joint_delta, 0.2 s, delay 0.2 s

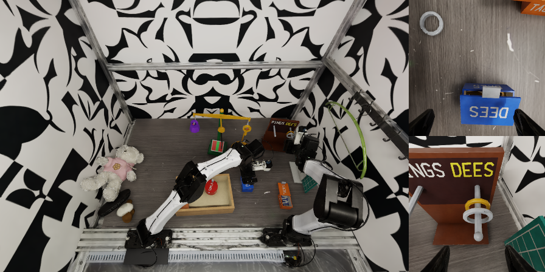R joints -16 87 46 11 -5 -3, 426 -417 154, 85 -17 -50, -19 -98 1, 60. L joints -56 141 131 -60 11 32, 273 -177 83, 0 -37 -93, -100 0 0, 88. Camera -123 63 903, 62 -1 -78, -1 -100 0

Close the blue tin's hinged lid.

R503535529507505504499 L500502486513501503501
